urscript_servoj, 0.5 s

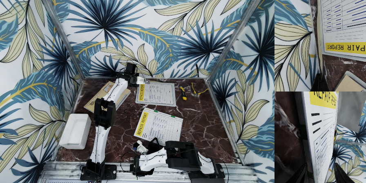R joints 89 129 74 -76 62 44, 156 -27 50, 87 -32 -38, 36 -13 93, 50. L joints -21 134 126 -37 9 84, 577 67 164, 59 -38 -71, -72 15 -68, 2. Camera -105 79 896, 62 0 -79, -1 -100 -1
servoj([1.5486, 2.2443, 1.2996, -1.3244, 1.0887, 0.7665]) # right
rq_move(117) # right
servoj([-0.3672, 2.3318, 2.1911, -0.6508, 0.1512, 1.4619]) # left
rq_move(249) # left

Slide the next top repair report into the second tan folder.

servoj([1.5461, 2.2021, 1.2952, -1.3388, 1.0878, 0.7172]) # right
rq_move(255) # right
rq_move(255) # left
